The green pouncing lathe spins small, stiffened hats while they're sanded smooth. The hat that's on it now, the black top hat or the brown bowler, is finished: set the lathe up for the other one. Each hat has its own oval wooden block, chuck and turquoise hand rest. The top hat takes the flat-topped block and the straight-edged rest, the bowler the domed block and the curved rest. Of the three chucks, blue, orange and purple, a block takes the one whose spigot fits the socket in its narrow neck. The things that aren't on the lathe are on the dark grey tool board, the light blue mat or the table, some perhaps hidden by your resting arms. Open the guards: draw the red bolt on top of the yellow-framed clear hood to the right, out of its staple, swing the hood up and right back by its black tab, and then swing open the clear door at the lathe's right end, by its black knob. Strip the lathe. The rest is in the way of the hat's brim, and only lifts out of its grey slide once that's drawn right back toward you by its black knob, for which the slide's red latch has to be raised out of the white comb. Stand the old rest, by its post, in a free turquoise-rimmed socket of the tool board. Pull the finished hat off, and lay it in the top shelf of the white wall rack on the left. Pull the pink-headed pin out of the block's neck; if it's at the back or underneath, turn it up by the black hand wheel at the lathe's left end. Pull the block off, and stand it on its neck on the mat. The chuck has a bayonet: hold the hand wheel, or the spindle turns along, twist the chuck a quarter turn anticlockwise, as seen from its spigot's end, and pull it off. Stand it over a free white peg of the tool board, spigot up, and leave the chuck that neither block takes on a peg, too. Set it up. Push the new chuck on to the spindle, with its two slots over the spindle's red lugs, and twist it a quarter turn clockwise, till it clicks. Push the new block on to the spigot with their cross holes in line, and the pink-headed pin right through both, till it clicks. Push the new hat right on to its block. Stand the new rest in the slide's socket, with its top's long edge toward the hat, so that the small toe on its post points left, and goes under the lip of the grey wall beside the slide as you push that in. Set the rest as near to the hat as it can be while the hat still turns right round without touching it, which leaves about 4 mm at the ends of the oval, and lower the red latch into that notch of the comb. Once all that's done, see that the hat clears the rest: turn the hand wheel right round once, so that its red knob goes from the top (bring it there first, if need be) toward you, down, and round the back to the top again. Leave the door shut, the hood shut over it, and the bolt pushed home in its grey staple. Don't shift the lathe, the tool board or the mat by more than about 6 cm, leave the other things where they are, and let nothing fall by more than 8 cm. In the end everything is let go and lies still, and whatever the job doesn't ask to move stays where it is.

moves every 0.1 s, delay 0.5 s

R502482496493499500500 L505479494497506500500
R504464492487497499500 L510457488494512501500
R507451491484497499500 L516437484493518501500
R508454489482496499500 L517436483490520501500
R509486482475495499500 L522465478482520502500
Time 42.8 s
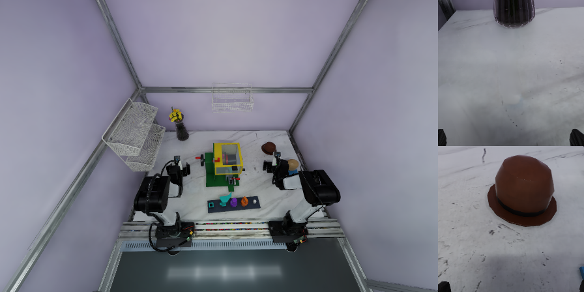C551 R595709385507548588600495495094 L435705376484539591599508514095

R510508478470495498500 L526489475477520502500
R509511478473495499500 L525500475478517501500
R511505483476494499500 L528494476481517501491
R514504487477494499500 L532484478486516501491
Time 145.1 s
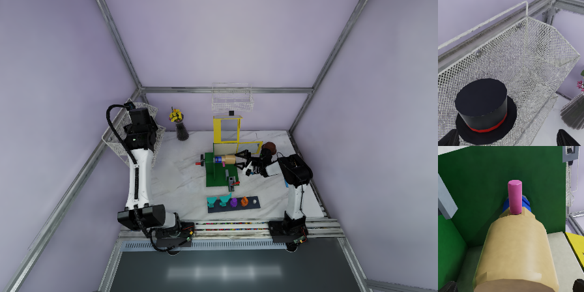C551 R525691375401505512498403523084 L408616375443539572579501562068

R497500506503504500500 L537521485493500498500
R498500505502503500500 L536524487493500499500
R501500505502503500500 L535526487493500499500
R501500505502503500500 L523520489494498500500
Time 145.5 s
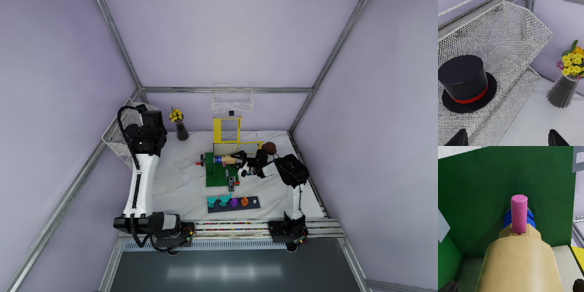C551 R520691375401505512498402521084 L423617371448543574583502556061

R501499505502503500500 L522520490495498500500
R501499505502503500500 L525521491495498500500
R501499504502502500500 L533525491494500500500
R501499502 L525521493494499501500
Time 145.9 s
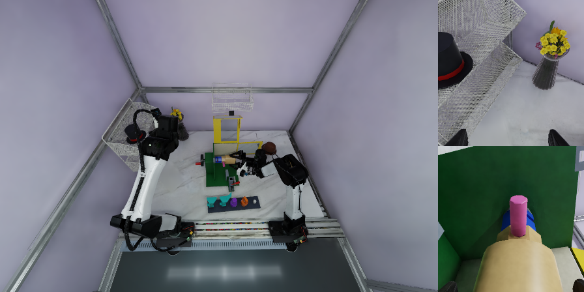C551 R519691375401505513498402521084 L438622368455548575586503550061

L524524495494499502500
L527526495493499502500
L534528494493500502500
L525523496494500503500
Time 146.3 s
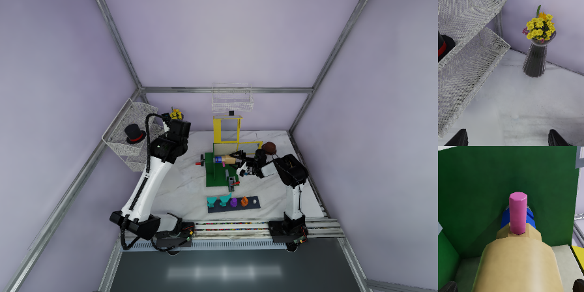C551 R519691376401505514498402521084 L448625365459550576588501547061

R500501500500500500469 L524522495494499503500
R500501500500500500469 L526521494495499503500
R500501500500500500483 L534524493494501503500
R500501500500500500488 L526519495495500503500
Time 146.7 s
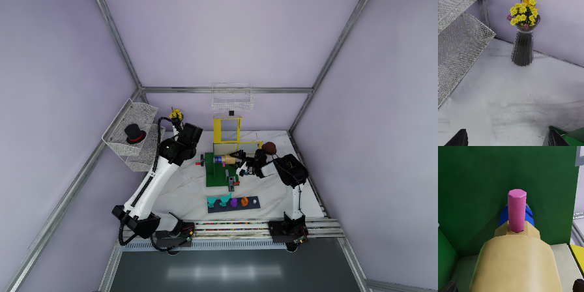C551 R519691376401505515498402519084 L458630363464554576591501542061

R500501500500500500488 L524517495496499503500
R500501500500500500488 L526515494497500502500
L534518493497501502500
L526515494497501503500
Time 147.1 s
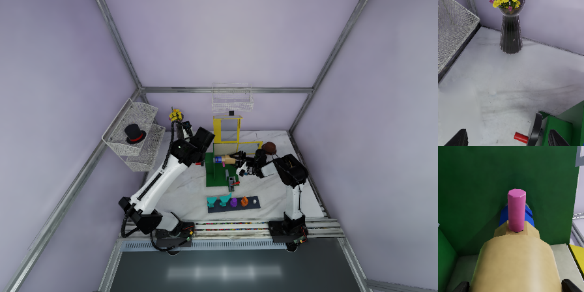C551 R519691376401504515498402519065 L469636362468558575592502538061

L525516495497500503500
L527517495497501503500
L535519494496502503500
L528518495496502503500
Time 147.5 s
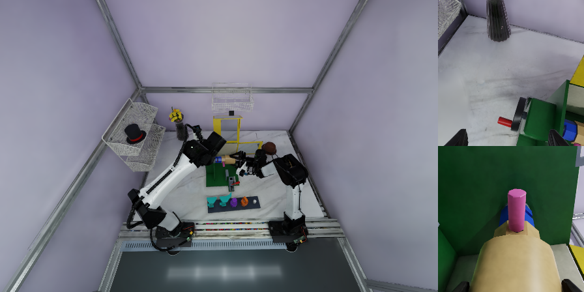C551 R519691376401504515499402518065 L479641360472561574594502534061

L526522495496503503500
L526527495495504502500
L531532495494506501500
L533544496492508501486
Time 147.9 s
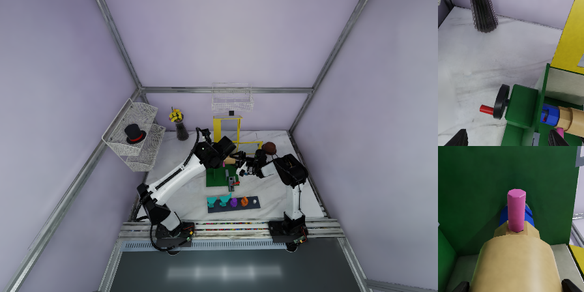C551 R519691376401504515499402518065 L489645359475563574595502531061

L530550498491509501486
L526548499491509501492
L520533499494507501500
L518529500495507501488
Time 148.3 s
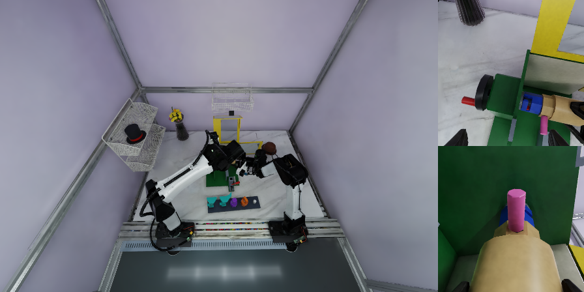C551 R519691376401504515499402518065 L497649358479565574597501526061

L515529500495507502488
L513532499494507503494
L511528499495506503500
L509524499496505502500
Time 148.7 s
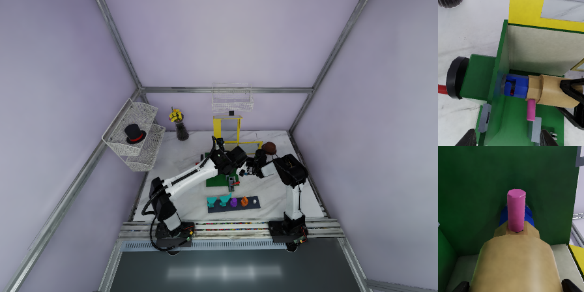C551 R519691376401504515499402518065 L503661357486570570598500519048

L508522499496505503500
L506521498496504503500
L505519499496504503500
L504520499496503503500
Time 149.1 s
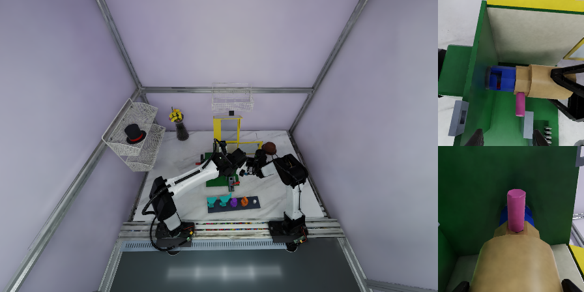C551 R519691376401504515499402518065 L507667357492572569599499513037

L503520499496503503500
L501517499497502504500
L500514499497501504500
L499512499497500504500
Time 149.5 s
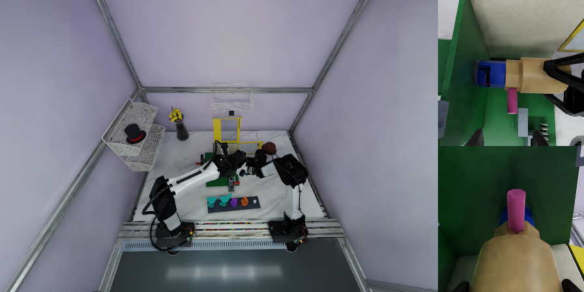C551 R519691376401504515499402518065 L509671357495573568600498509037

L498511499497500504500
L498511499498500504500
L498511499498500504500
L498511499498500504500
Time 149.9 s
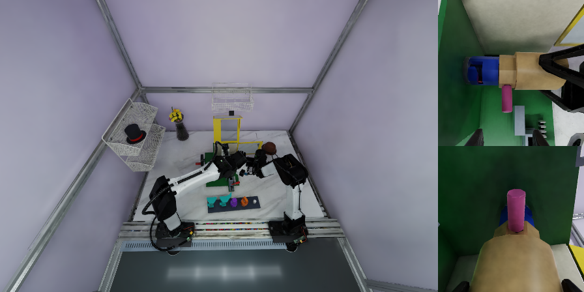C551 R519691376401504515499402518065 L510673357498574567600498506037

L498509499498500504500
L498507499499500503500
L497503499
L497501499
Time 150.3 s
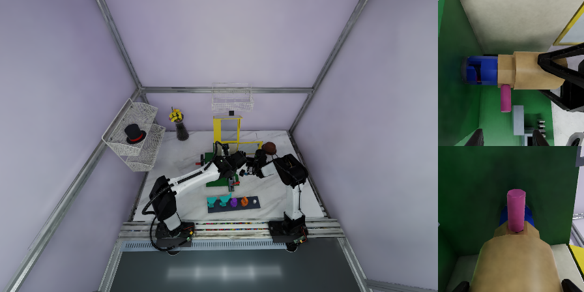C551 R519691376401504515499402518065 L510673357498574567600498506037

L498499500
L499498500
hold
L499498500
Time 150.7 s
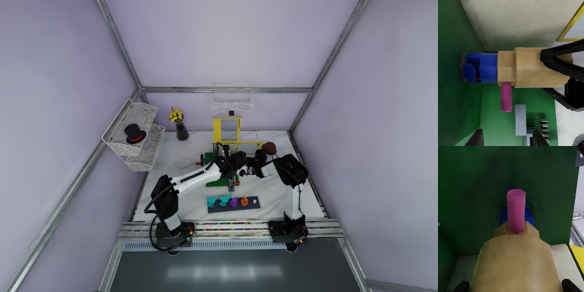C551 R519691376401504515499402518065 L510676357496576565600500506037

hold
L500498501
L500498501
L500498501
hold
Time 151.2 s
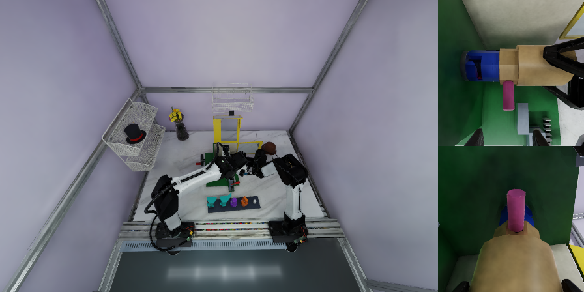C551 R519691376401504515499402518065 L510676357495576565600501506037

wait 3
L500505502505500500500
L501512503511500500500
L501518504516500501500
L503514507520500499500
L508505512522501496500
L509500516522500494500
L509497521517500493500
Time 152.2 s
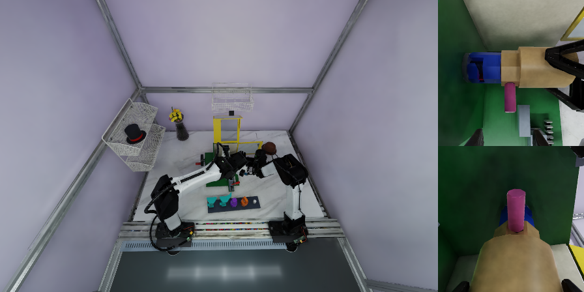C551 R519691376401504515499402518065 L509679358493574567600504507037

L509497524513500493500
L508497522508500494500
L505503519505500496500
L503505512502500498500
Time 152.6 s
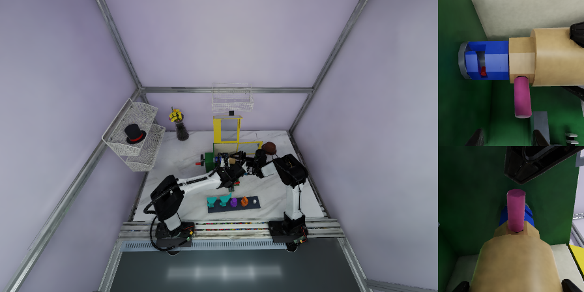C551 R519691376401504515499402518065 L507689359489563577599508507037

L503505506
L503504502
L503504502
L502505501
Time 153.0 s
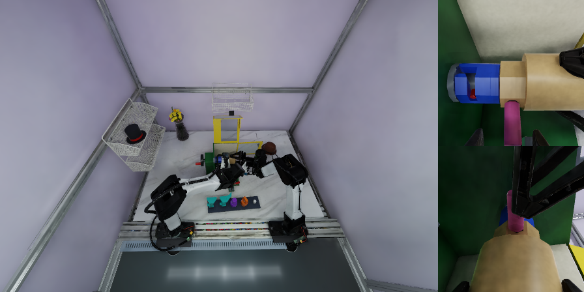C551 R519691376401504515499402518065 L509688364492556583600503507037

L502505501
L501505501500501499463
L501504501500501500463
L501503500500501500485
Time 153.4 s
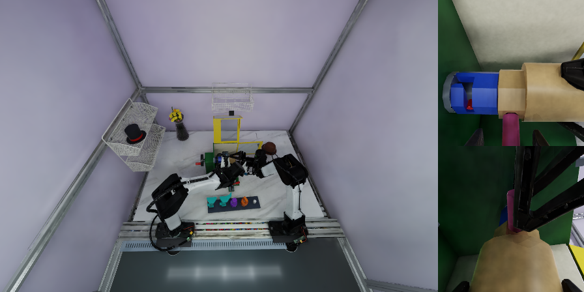C551 R519691376401504515499402518065 L509688365493555583600502507037

R497501501 L499502500499501501488
R497501501 L499503500499501501488
R497501501 L499503500499500501488
R497501501 L499502500
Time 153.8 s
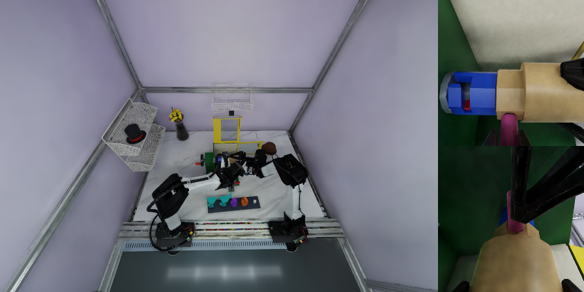C551 R519691376401504514499401517065 L510688366494554584600501507012

R497501501 L499502500
R497501501 L499502500
R497501501 L499502500
R497501501 L499502495
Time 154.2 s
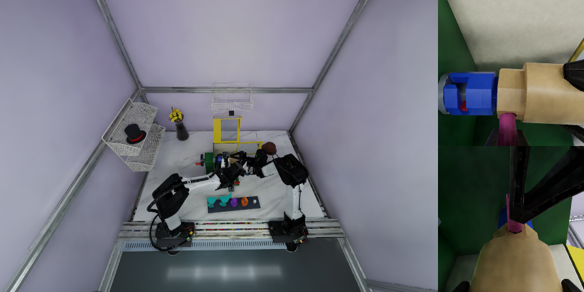C551 R519691376401504514499401517065 L510688366494554584600501507012

R497501501 L500501491
R498501501 L500500484
R498501501 L500499477
R498501501 L499498470
R498501502 L499497465
R498501502 L500496462
R498502503498503499490 L500496462497503503490
R498502504499503499490 L501496459497504504490
R499502504499504499490 L502495458496505504490
R500502505498504499490 L502495456496505505490
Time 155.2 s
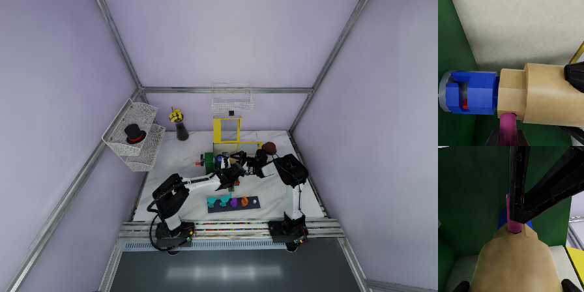C551 R519690376401503513499401517065 L510688365493553585600498510012

R500502506498504499490 L503494454495506505490
R501502508498505499490 L504494453495507504490
R502502510498506499490 L504493452495508504490
R503502511498507499490 L505493454494509504490
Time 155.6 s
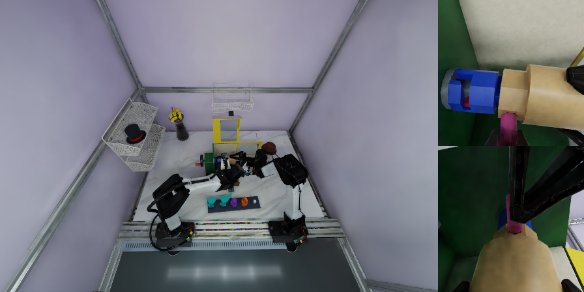C551 R519690375401503511499401516065 L509688364491551585599497513012

R504502513498508499490 L506493456494509504490
R504502514498509499490 L506493458494510505490
R504502515498509499490 L507493459494510505490
R504502515498509499490 L507493459494510505490
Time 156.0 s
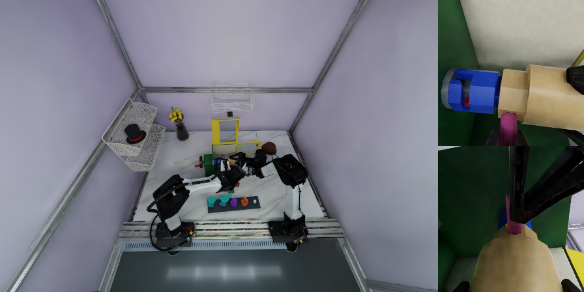C551 R518690373400503508498401516065 L508688362488551585599497516012

R505502515498509499490 L507493460494510505490
R505502515498509499490 L507493460494510504490
R505502516498509499490 L508493460494510505490
R505502516498510499490 L508493461494511505490
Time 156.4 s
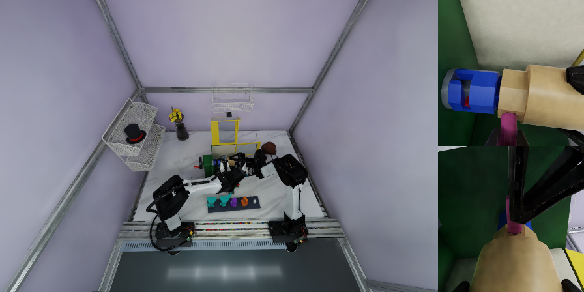C551 R517690372400503507498401516065 L508688361487551585599496517012

R504502514498509499490 L506494466494510504490
R503502513498509499490 L505496472494510505490
R502502511498509499490 L504497478494509504490
R502502510498508499490 L503498483494509504490
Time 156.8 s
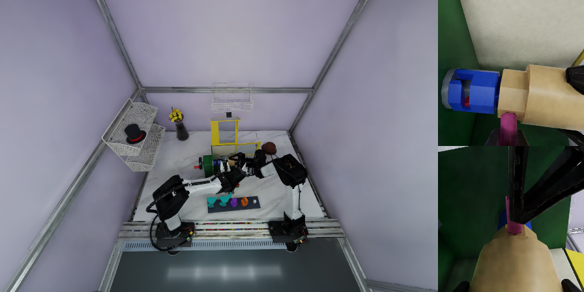C551 R517690372400503506498401516065 L508688361487550585599497517012

R503502511498509499490 L504498483494509504490
R502502509498508499490 L503499487494509504490
R501502508498508499490 L502500490494508504490
R501502507498508499490 L502501493495507504490
R501502507498507499490 L501501492495507504490
R501502507498507499490 L501501495495506503490
R500502506498506499490 L500502498495506503490
R500502505498506499490 L501503500495506503490
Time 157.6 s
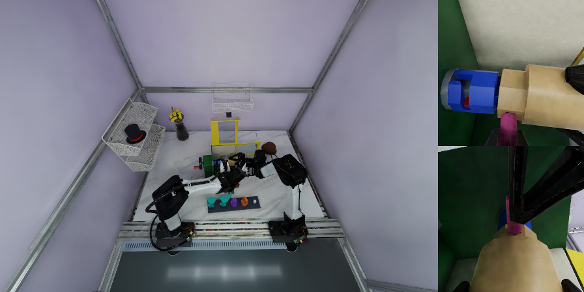C551 R517690372400503507498401516065 L508688361488551585599498515012

R499502504498506499490 L501503502495505502490
R499502504498506499490 L501503501496505502490
R499502504498505499490 L501503501496505502490
R499501504497505498490 L501502501496504501490
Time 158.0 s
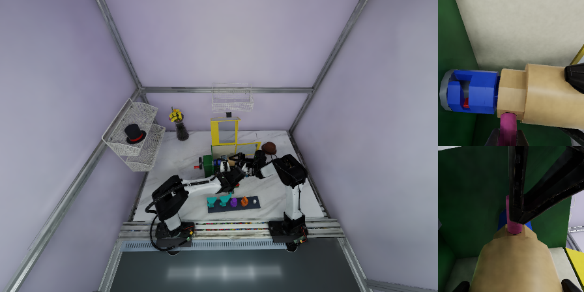C551 R517691372400503507498401516065 L508688361488551585599499514012

R499501504497505498490 L501502501496504501490
R501500502497503499490 L502502502497503499490
R502500502497503499490 L502502501497502498490
R502501502497503499490 L502502501497502497490
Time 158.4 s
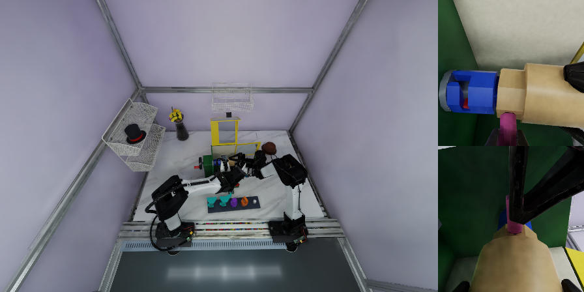C551 R517691372400503508499401516065 L508688361489552585599500513012

R502500502498502499490 L502502501497501496490
R502501502 L502502501497501496490
R502501502 L502502501498501496490
R501501501 L502502501498501496490
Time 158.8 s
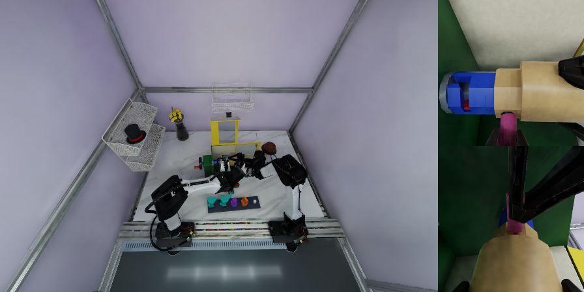C551 R516691372401504511498401516065 L508689361489552584599504510012

L502502501498501496490
L502501498497501496490
L502500496497502497490
L503500493497503497490
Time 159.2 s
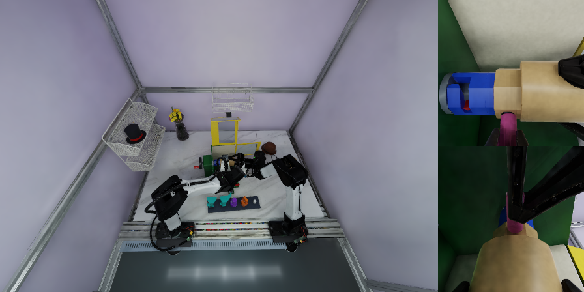C551 R516691372401504512498401517065 L507689361489553584599505510012

L503499490496503497490
L503499488496504498490
L504498485496504498490
L503498484496504499490
L503497481495505499490
L503498481495505499490
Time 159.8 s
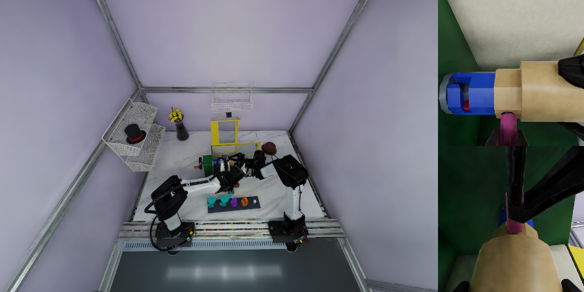C551 R516691372401505512498402517065 L507688361489553584599504510012

L503498482496504499490
L503499487496503499490
L503499489497503498490
L503499490497503499490
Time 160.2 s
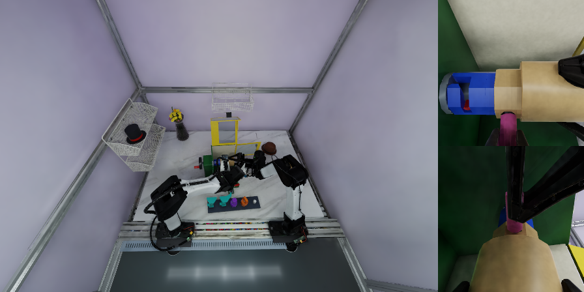C551 R516691372401505512498402519065 L507688361490553584599504509012

L503499489497503499490
L503500491497503499490
L503500494498502498490
L503501497
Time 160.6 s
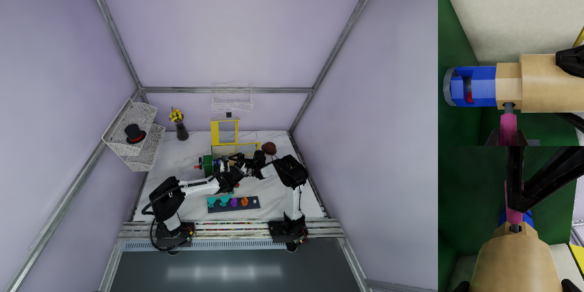C551 R516691372401505512498402519065 L507688359491554583600505508012

L502501498
L502501499
L502501499
L502501500
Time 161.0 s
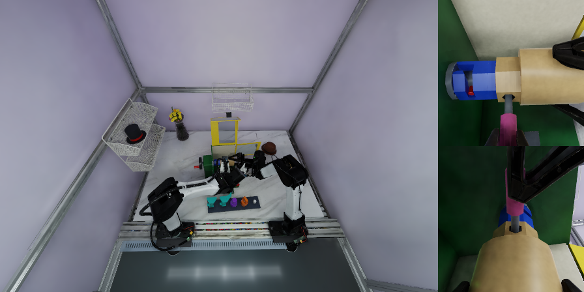C551 R516691372401505512498402520065 L507687357492556583600505506012

L502501500
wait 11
L501500495501498499490
L500500491502495498490
L500499484502496498490
L500499482502497499490
L500498482
L499499487
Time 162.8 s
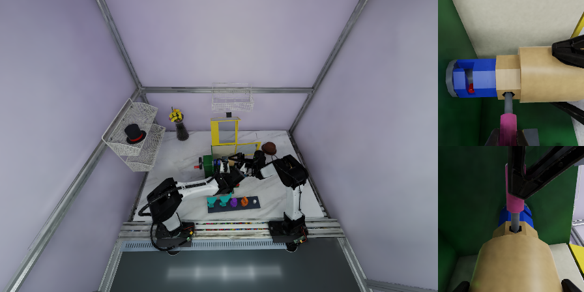C551 R516691372401505512498402520065 L508687356493556583600503507012

L498498488
L498498489
L498498487
L498497489
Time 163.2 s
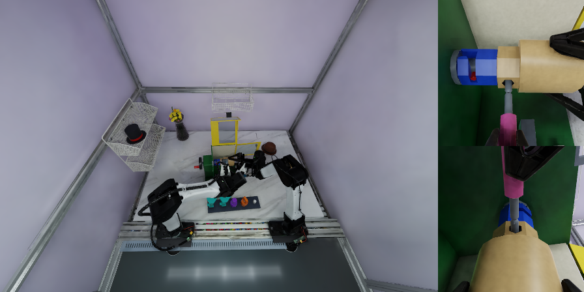C551 R516691372401505512498402520065 L508687352491553584600501510012

L490492495502496502490
L486489500504494503490
L485487503505493503490
L486486506506494503490
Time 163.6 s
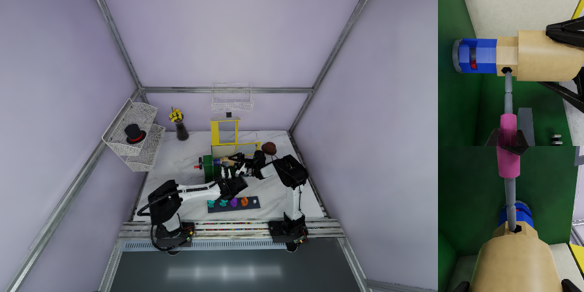C551 R516691372401505512498402520065 L511688347495556582600500506012

L487485508506494503490
L488484509507494503490
L488484509507494502490
L488483509507494502490
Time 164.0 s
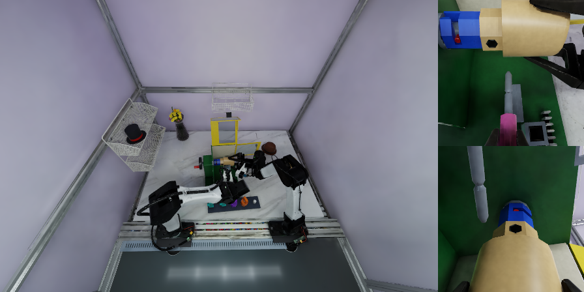C551 R516691372401505512498402520065 L512690343496559580600500505012

L490483510507495502490
L492484509507496502490
L493487507506496501490
L494491505505497501490
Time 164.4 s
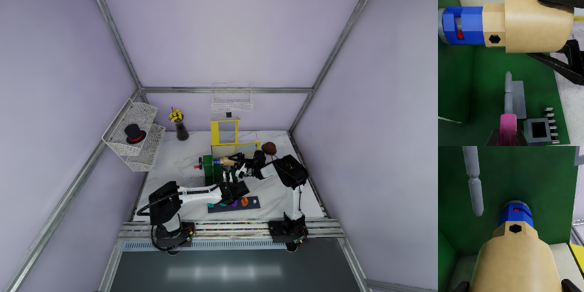C551 R516691372401505512498402520065 L511691343495560580600500505012

L496495504503498501490
L498498503
hold
hold
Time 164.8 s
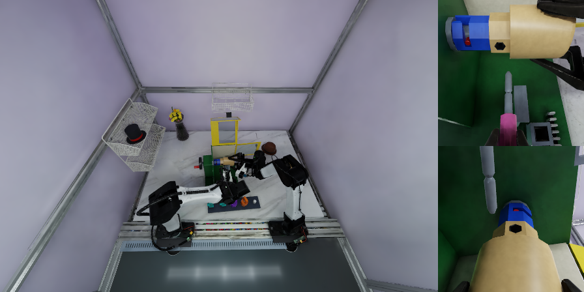C551 R516691372401505512498402520065 L510688344493557582600502507012

hold
hold
R504501500 L498492487
R507501501 L495483475
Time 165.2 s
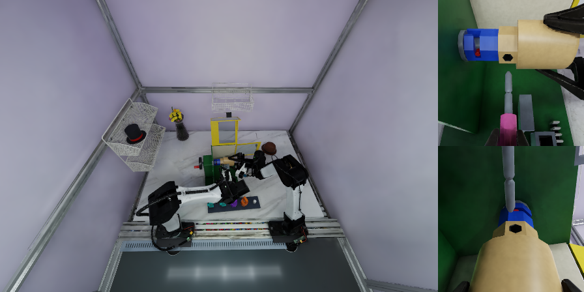C551 R516691372401505512498402520064 L509686345491554583600502510012

R511501501 L491476466500501499490
R511501501 L492481471
R520501501 L483485473
R529501502 L476488472501499504490
R530501502503499500490 L477489474501499504490
R533501502503499500490 L468492481501500503490
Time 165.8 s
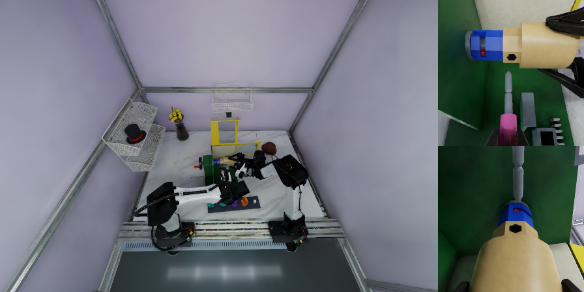C551 R516691372401505512498402520064 L509682340493554584600500509012

R534500502503499500490 L458499490502499503490
R532500501503499499490 L458504494501500504490
R530499498501502497490 L457510500501500505490
R522486491505500497490 L458514505501501505490
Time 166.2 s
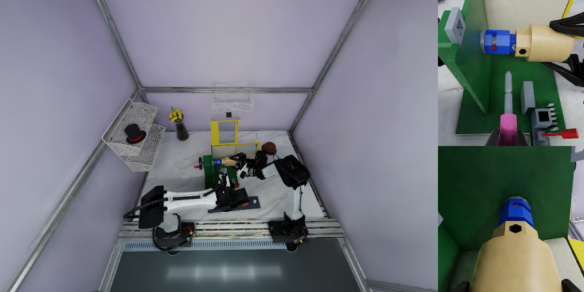C551 R521691373401505513498402522064 L505676332494553584600498508012

R516472485509498497490 L455518507501502506490
R509465488514496499490 L471513505501503505490
R512467490512497498490 L476513507501504504490
R515472489509499497490 L475517510500504505490
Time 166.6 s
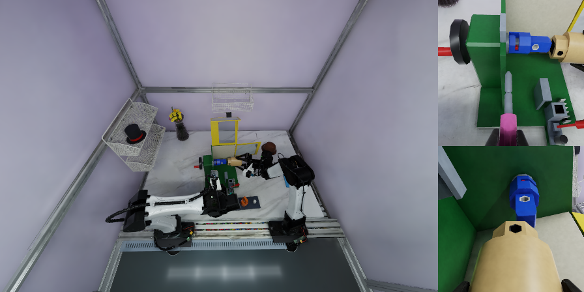C551 R533698376403512521496406535064 L494673329495552585600496508012

R518472487507500496490 L466521512500504505490
R518469488507500496490 L469521515500506504490
R518469488506500495490 L476522518499508503490
R517472488505500495490 L483523520499510504490
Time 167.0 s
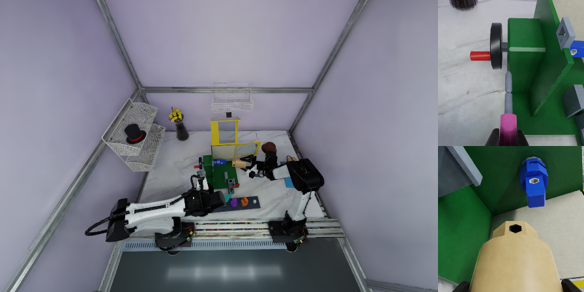C551 R538697373405520526492409541064 L480675332494550587600497509012

R517474487504500495490 L490523524499512503490
R516475488503500496490 L495523528499514502490
R516474489503500496490 L497522531500514501490
R515472491504500497490 L502519534502516499490
